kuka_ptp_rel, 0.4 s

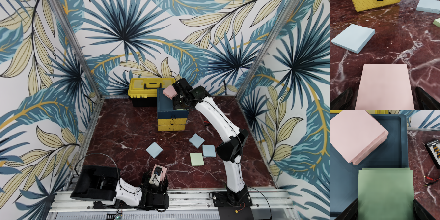R joints 36 123 137 -74 18 27, 442 -54 251, 56 2 -83, 5 -100 0, 74. L joints -95 87 17 3 -58 -60, 119 84 15, 81 -27 -53, -34 -94 -4, 93. Camera -101 67 882, 62 -3 -78, -2 -100 2

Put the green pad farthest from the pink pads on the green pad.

R: PTP_REL {A1 0.00, A2 0.42, A3 0.84, A4 -0.71, A5 -0.09, A6 0.47}
R: GRIP(93.6)
L: PTP_REL {A1 0.14, A2 0.19, A3 -0.39, A4 0.63, A5 0.11, A6 0.08}
L: GRIP(66.4)
